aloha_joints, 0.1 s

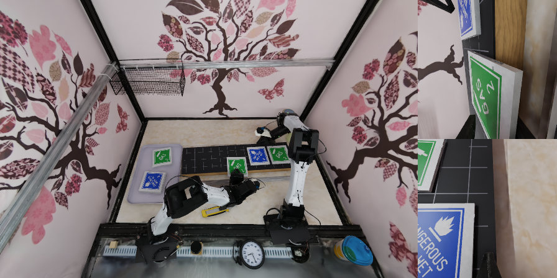R joints -13 134 108 -75 -44 -105, 432 -285 63, 4 70 -71, 100 -5 1, 0. L joints -75 121 65 12 -52 51, 252 -114 50, 88 -22 -42, -41 7 -91, 39. Camera -148 54 902, 61 -4 -79, -10 -99 -3
[-1.304, 2.107, 1.129, 0.217, -0.904, 0.883, 0.42, -0.233, 2.334, 1.886, -1.300, -0.765, -1.832, 0.00]

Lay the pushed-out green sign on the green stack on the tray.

[-1.295, 2.105, 1.126, 0.221, -0.900, 0.888, 0.43, -0.233, 2.334, 1.886, -1.300, -0.765, -1.832, 0.00]
